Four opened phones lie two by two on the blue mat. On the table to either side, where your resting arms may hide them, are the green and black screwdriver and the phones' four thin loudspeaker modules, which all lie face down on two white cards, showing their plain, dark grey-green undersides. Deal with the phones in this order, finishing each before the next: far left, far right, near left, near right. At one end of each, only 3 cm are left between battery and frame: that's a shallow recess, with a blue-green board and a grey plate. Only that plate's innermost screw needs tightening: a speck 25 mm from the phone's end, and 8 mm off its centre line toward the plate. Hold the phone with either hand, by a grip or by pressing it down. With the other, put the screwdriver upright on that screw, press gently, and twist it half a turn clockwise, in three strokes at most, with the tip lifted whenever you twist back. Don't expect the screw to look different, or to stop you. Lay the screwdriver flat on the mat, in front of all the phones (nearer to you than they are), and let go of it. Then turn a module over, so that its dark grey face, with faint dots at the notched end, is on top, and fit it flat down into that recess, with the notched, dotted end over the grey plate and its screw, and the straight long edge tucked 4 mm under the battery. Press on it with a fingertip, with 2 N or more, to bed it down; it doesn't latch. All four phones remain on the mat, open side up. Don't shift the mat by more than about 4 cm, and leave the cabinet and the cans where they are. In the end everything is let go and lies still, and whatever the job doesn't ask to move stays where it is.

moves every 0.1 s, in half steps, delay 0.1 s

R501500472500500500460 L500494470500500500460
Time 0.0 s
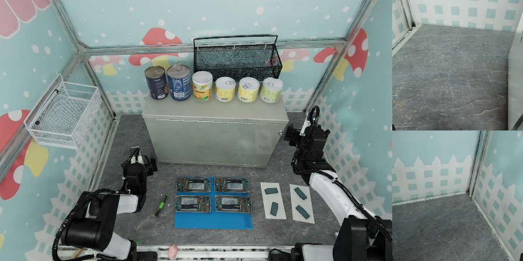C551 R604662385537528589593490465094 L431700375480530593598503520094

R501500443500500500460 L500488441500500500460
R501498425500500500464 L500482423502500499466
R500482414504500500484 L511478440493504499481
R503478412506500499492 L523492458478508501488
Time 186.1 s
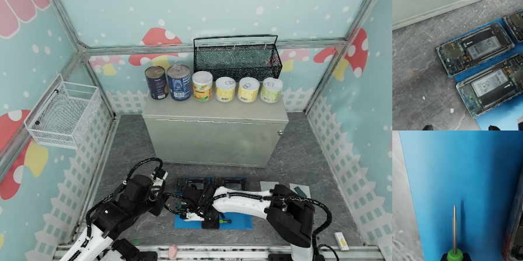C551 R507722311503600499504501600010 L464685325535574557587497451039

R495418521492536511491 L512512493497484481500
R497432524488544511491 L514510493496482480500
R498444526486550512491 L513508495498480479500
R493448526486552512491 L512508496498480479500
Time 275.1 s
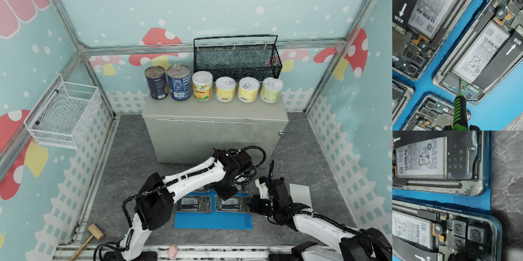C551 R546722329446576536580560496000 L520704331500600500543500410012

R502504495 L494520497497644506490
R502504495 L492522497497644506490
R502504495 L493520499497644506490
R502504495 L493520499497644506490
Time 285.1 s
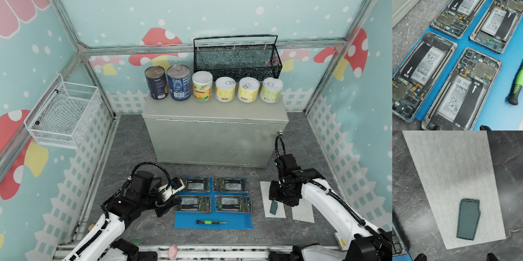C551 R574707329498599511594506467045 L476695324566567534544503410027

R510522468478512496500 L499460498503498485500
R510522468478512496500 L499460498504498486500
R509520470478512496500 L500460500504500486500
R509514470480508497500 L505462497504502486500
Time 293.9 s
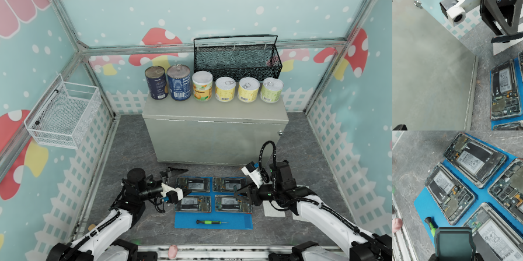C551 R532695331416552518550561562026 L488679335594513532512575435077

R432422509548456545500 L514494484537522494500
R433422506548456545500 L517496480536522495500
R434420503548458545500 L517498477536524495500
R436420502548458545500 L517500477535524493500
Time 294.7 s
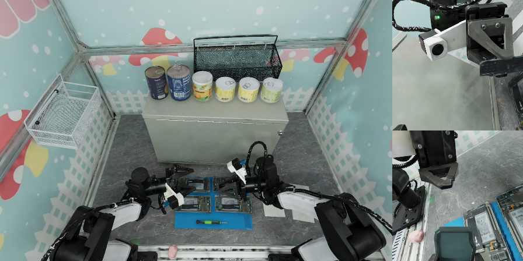C551 R514689332402520496507550586026 L492679336598501518507591459077

R469422505536476529500 L509494482520514496500
R474428502532478526500 L508494485517512498500
R476434501530480523500 L507494487514510497500
R474442502526480520500 L508498489512510498500
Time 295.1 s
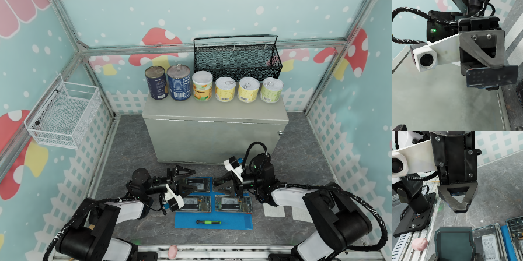C551 R510684333401510488493541591026 L494678335599497513507595468077

R476446501525482518500 L508504489511510499500
R476446501525482521500 L509502486511510499500
R478450501524484519500 L509502486511510499500
R482452500522486516500 L505504488506508499500
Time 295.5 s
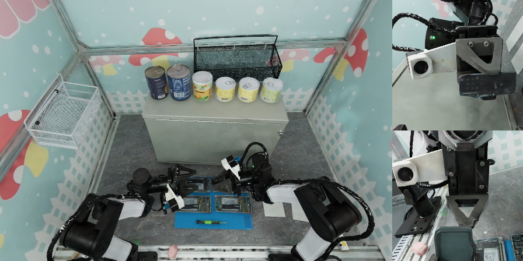C551 R508683333402505482485536592026 L495677335599496510507596474077

R488452499520490512500 L503504489504506500500
R492454502517494511500 L502504490
R494462501514494509500 L503506492
R494464501514496509500 L503506492
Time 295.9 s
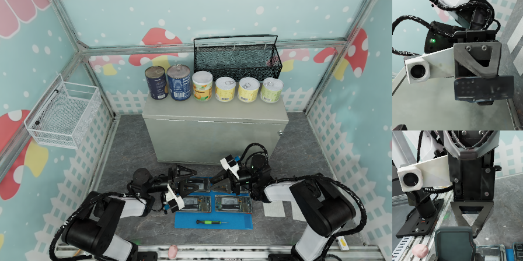C551 R507681333402503479481532593026 L495677335600495508507597477077

R492468502513496507500 L503506492
R495474503510496506500 L502506495
R496480502506498503500 L500506496
R498490501 L499506498
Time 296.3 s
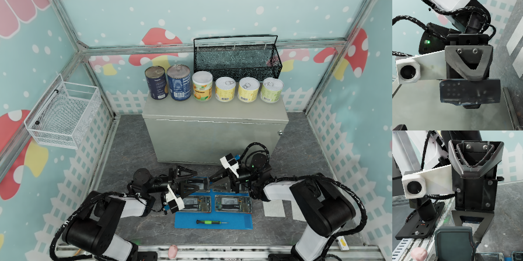C551 R506678333403501477479528594026 L495677334600495507507597477077

R500496500 L499504498
L499504498
L499504498
L499504498
L499504498
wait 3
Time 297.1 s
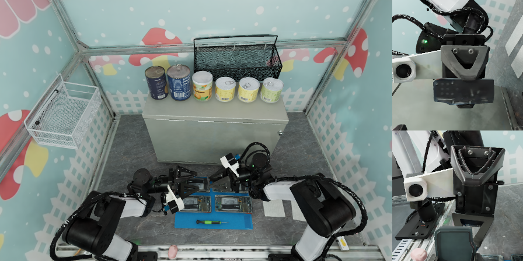C551 R506677333403501477478527594026 L495678334600495507506597476077

hold
hold
hold
hold
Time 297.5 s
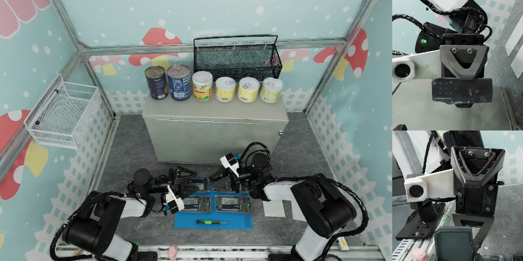C551 R506677333403501477478527594026 L495678334600495507506597476077

hold
L516500501497500499500
L530500502
L539500504495500498500
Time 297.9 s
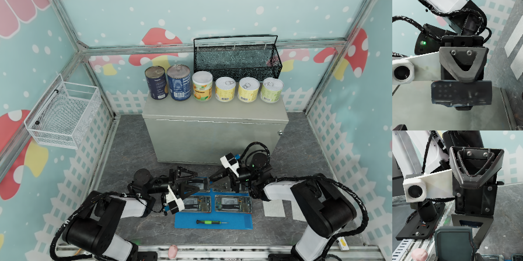C551 R506677333403501477478527594026 L497678333600495505506597476077

L527496513
L522490520499494498500
L520486521501492497500
L523488517501494497500
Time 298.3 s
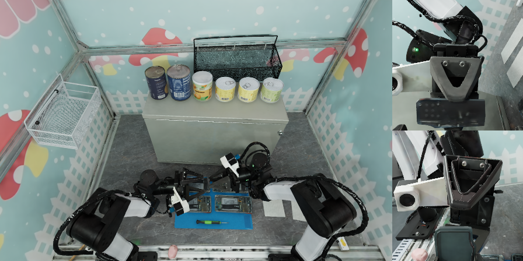C551 R506677333403501477478527594026 L501679331600496504505596474077

L518492517501494497500
L517492518
L517488518502494499500
L517484518504496498500
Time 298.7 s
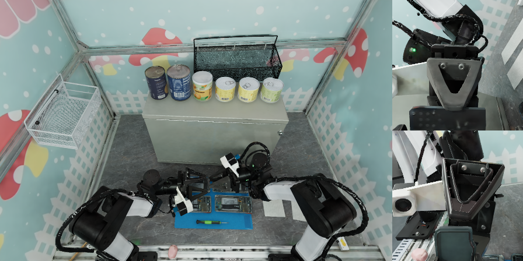C551 R506677333403501477478527594026 L504680332600496504505596473077

L516486517
L510488515
L507490514
L506492515
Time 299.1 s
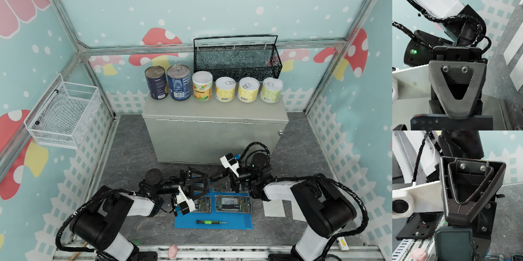C551 R506677333403501477478527594026 L505679332600495504506596473077

L505490513
L505490513
L505490513
L504492512
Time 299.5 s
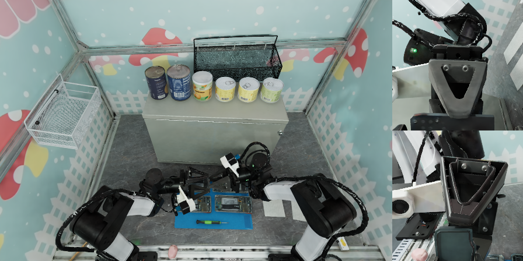C551 R506677333403501477478527594026 L505679333600495505506596474077

L501496506
hold
hold
hold
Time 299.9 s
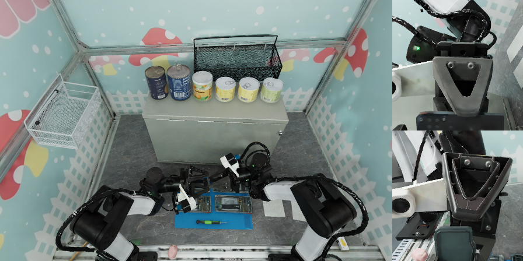C551 R506677333403501477478527594026 L506678334600495506506596474077

L500500500500500500495
L500500500500500500495
L500498500500500500492
L500500500500500500492
L500498500500500500492
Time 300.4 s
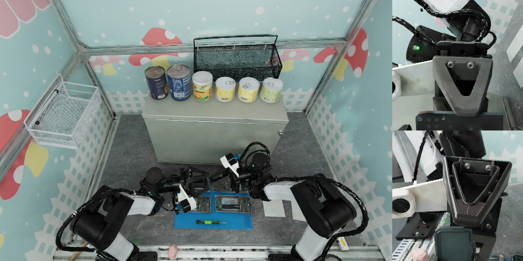C551 R506677333403501477478527594026 L506678334600495506506596474068

L500498500500500500492
L500498500500500500492
L500498500502500499492
L499500498500500500492
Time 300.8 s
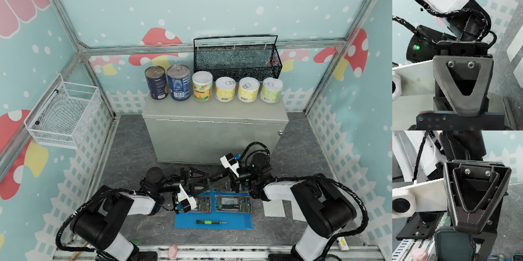C551 R506677333403501477478527594026 L506678334600495506506596474058

L499500498500500500492
L499500498500500500495
L499500498500500500495
L499500498500500500506
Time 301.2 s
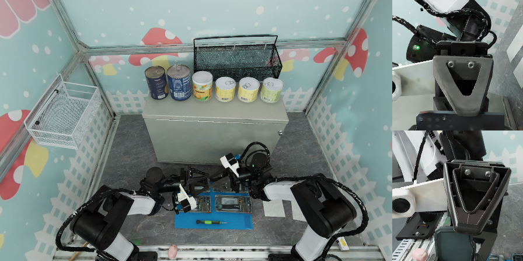C551 R506677333403501477478527594026 L506678334600495506506596474057

hold
hold
hold
R500500500500500500522
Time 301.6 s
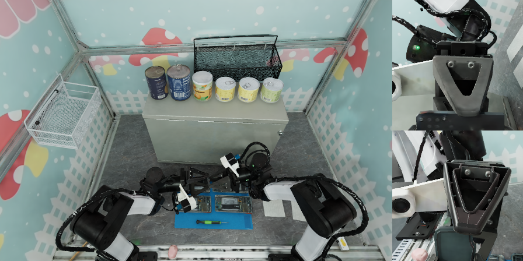C551 R506677333403501477478527594026 L506678334600495506506596474057

R500500500500500500522
R500500500500500500514
hold
hold
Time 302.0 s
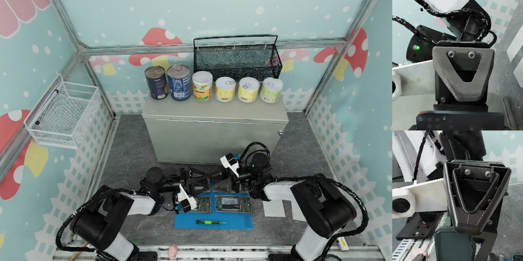C551 R506677333403501477478527594047 L506678334600495506506596474057

hold
R529500507 L471502497
R556500516 L442504497
R564502509501510493495 L455510497492492511500
R560508498496518484495 L484510491486488521500
R549516481492522477494 L511518483479486529500
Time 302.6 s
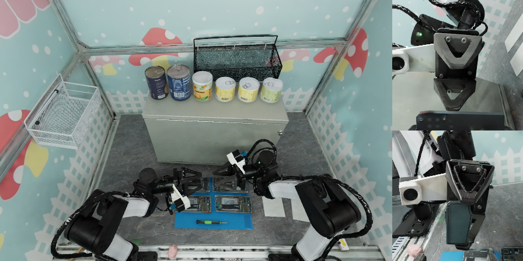C551 R512675336402502482483524595045 L499678335599497511506596473057

R544534481485526472500 L517540493470480536500
R545562490476532467500 L515560508462474543500
R548574493471536466500 L514560513461470546500
R550570492472536465500 L511554512463468546500
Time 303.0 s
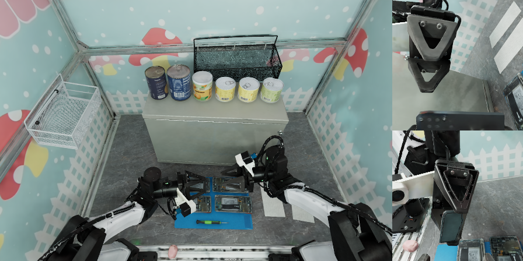C551 R518671334401510494496522598041 L502680331598513517494593463057

R550560492475536466500 L508548511465468546500
R550554492476536467500 L508546511467466545500
R551556489476536467500 L506542511467466545500
R551558489476536467500 L505538509468466542500
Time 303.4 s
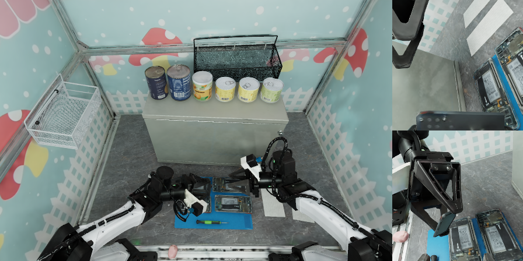C551 R525674333403523511517525595041 L505686330589537525480583448057

R551558489476536467500 L503534510468464542500
R552556491477536469500 L503534510467464540500
R553556490477536469500 L505540509468464542500
R555556489477536469500 L502540508468464542500
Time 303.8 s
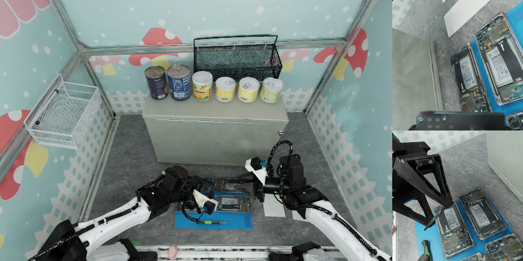C551 R531675332410536526536525590041 L507690329576558530472570434057

R555554489477538469500 L504536507468464542500
R555552489477538469500 L503534505469464539500
R556550491477538469500 L502534504469464539500
R553548490478538471500 L500536500469466539500
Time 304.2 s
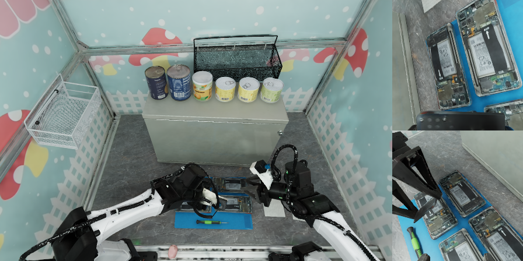C551 R538678331422548540554521581041 L509695329557577530470553421057

R552542491478538471500 L499534498470466541500
R552534491481538472500 L496534497470466541500
R553530493483538473500 L493536495468466542500
R554524496485538472500 L486538494468466542500
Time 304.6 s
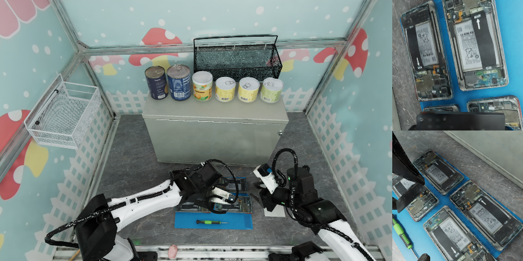C551 R545683329437560548570518569041 L512699329537589525473536411057

R554520496488538473500 L483540493469468544500
R551518498489538474500 L481538490470470541500
R548516497490534476500 L480534488472472537500
R542512498491530480500 L477530487475476534500
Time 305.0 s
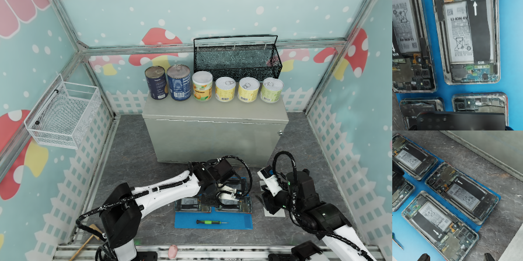C551 R552685328453569555582510557041 L512703329517597516481519404057

R532506501493524486500 L480520488482484525500
R526506502494520489500 L483518489484486522500
R525506500494520489500 L485516490484486522500
R525506500494518489500 L489518492484486522500
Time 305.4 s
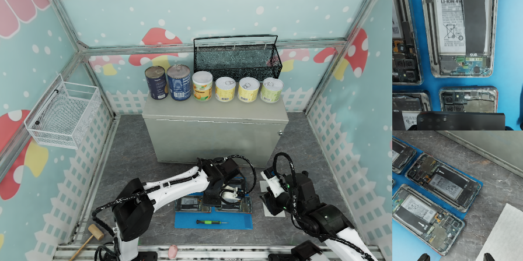C551 R556686327464574558588505548041 L510705328506599509487510401057

R524502499496518488500 L489522492483486523500
R523500501497518490500 L486522491484488522500
R514500501496514493500 L486516491487490518500
R511500503498510496500 L486512491490494515500
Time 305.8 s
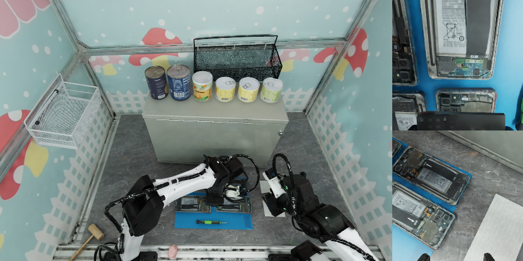C551 R559686327472576559591501542041 L511707328499600505492505400057

R506500503499506498500 L489508492492496511500
R504500503 L490508494493496508500
L493508495495496507500
L493510495495498507500
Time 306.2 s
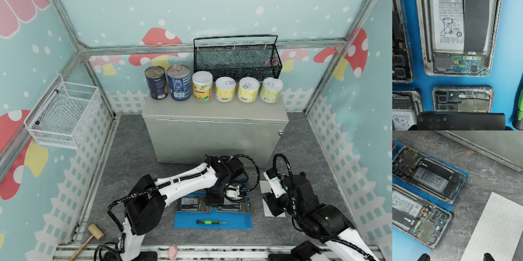C551 R560686327474576559591500541041 L510707328496600503493503400057

L494508497494498506500
L496506497
hold
hold
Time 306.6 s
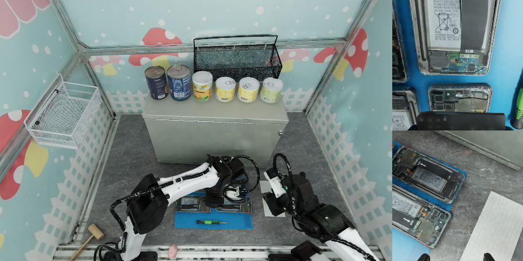C551 R560686327474576559592500540041 L510708328493600501494501400057

hold
hold
hold
L512520501
L519536501
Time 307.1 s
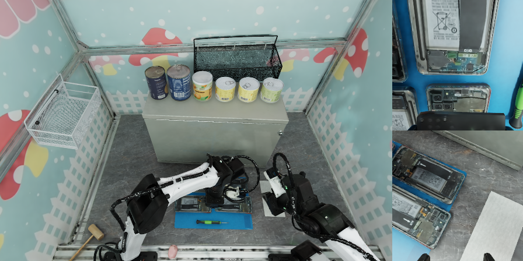C551 R560686327475577559592500539041 L510709327493600501494500400057

L520538503
L519540506503500501500
L516534505503500501500
L514532506504500503500
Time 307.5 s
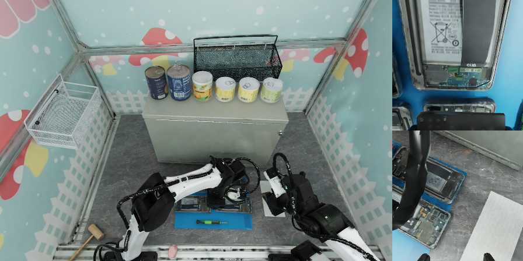C551 R560686327475577559592500539041 L511714328491600499495499400057

L512524505
L512518505
L513514507505502497500
L511516508505502497500
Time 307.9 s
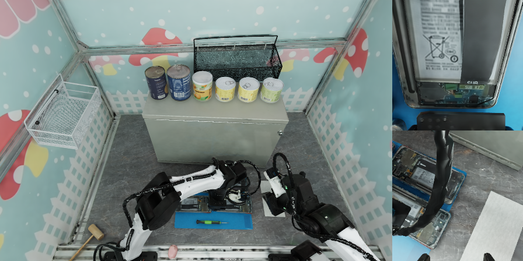C551 R560686327475577559592500539041 L512718328490599498495498400057

L510520506505502497500
L511520503
L507520501
L505520497502502499500
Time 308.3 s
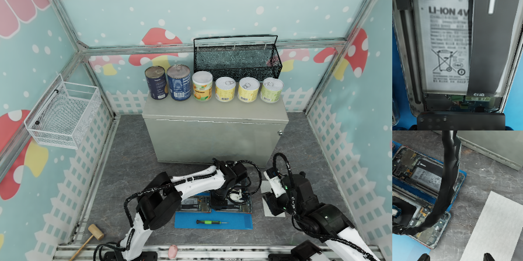C551 R560686327475577559592500539041 L514719329492600500495499400057

L503516496
L501514497
L497514495
L497514495
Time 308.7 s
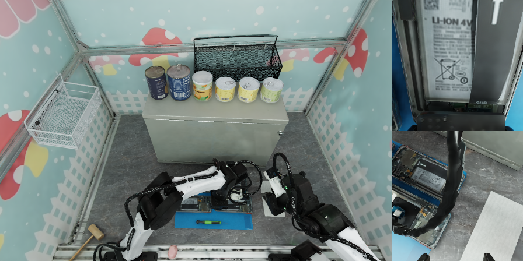C551 R560686327475577559592500539041 L515720329493600500495500400057

L496514493
L496514493
L497510495
L499506498
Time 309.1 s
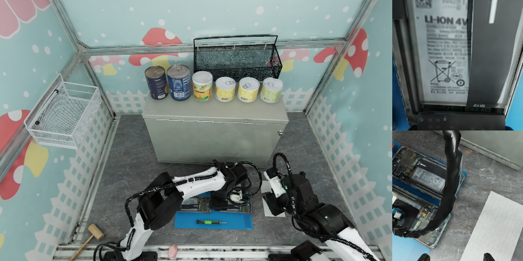C551 R560686327475577559592500539041 L514721328493600500495500400057

hold
hold
hold
hold
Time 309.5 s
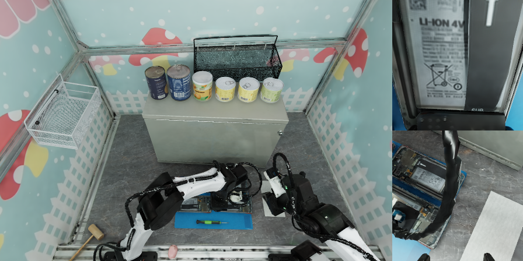C551 R560686327475577559592500539041 L514722328493600500495500400057

hold
hold
L500502500
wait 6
L503500501501500497500
L504500500
L507500501500500496500
L509498500
L511498499499500494500
L511498499499500494500
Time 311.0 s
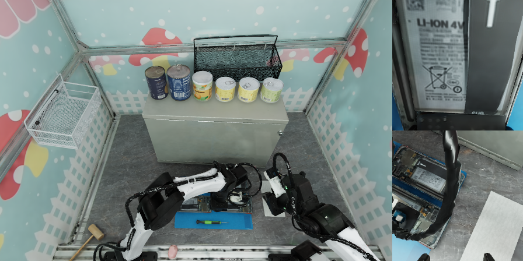C551 R560686327475577559592500539041 L515722328493600501494500400057

L511498499499500494500
L510498497
L508498498
L507498496
L507498496
L507498496
L507498496
L507498496
L508498498
L507498496
L510494497
L511492499
L511492499
L512492498
L512494498
L511494499
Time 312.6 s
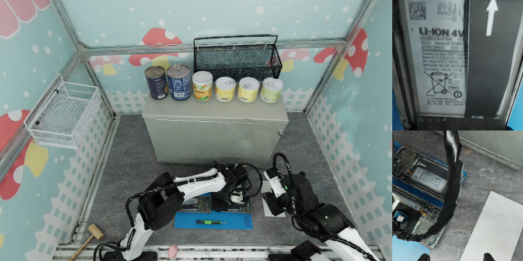C551 R560686327475577559592500539041 L516722328495600500494500400057

L505494502
L504494503
L504494503
L504494503
L504494503
L504494503
L504494503
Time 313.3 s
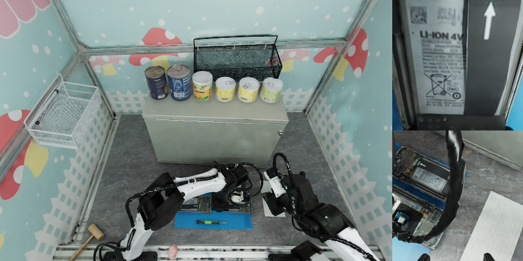C551 R560686327475577559592500539041 L517722328496600500495500400057

hold
hold
hold
hold
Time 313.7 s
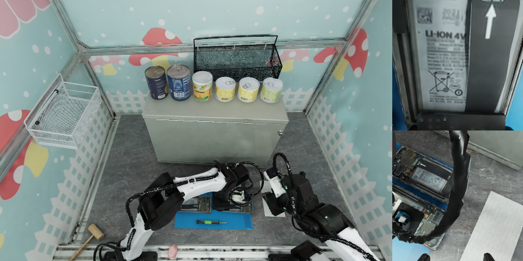C551 R560686327475577559592500539041 L517721328496600500495500400057

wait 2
L494500501502502504500
L489500501501504506500
L485500501502504508500
L483500502501502511500
L483500502502502508500
L486502503502502508500
L488502504503502505500
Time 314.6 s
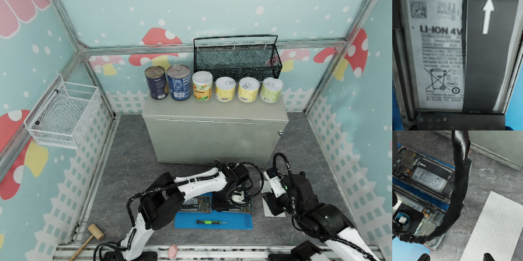C551 R560686327475577559592500539041 L517722328495600500494499400057

L490502503
L491502505
L491502505
L491502505
L491500505
L491500505
L493500504
L495500503
L496500500
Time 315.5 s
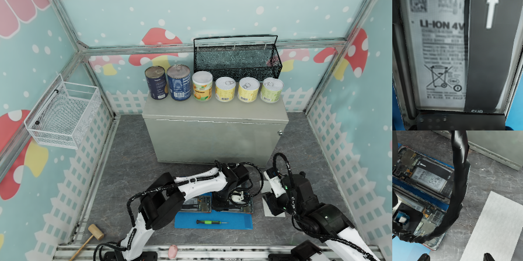C551 R560686327475577559592500539041 L516722328493600501494500400057

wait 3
L501500497
L504502498498500496500
L507502496
L510502497497500495500
L512502496496500493500
L512502498496500493500
L514502497498500492500
L514502497497500490500
L514502497498498492500
